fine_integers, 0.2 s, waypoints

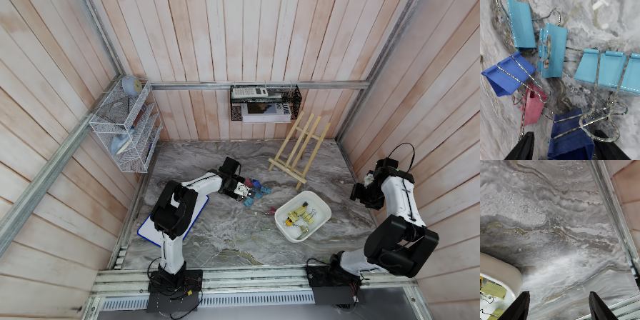R 247 -447 138, 15 -8 -99, -48 -87 0, 60. L 378 48 43, 28 -43 -86, -77 44 -47, 55. Camera -121 65 884, 63 -2 -78, -3 -100 0
24653,-44719,13849,29917,-7731,2610,5997,37849,4759,4276,-14218,26270,-8195,5518

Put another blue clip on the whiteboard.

24785,-45164,13873,29851,-8112,2355,6050,37644,4952,3945,-14384,26253,-8028,5544
